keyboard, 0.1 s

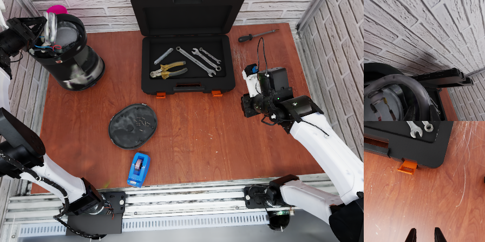R 223 691 336, -18 83 52, 95 1 32, 18. L -420 545 524, 52 18 83, 59 -79 -20, 14. Camera 856, 1 94 35, 100 -1 0

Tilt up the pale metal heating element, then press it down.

L> x5
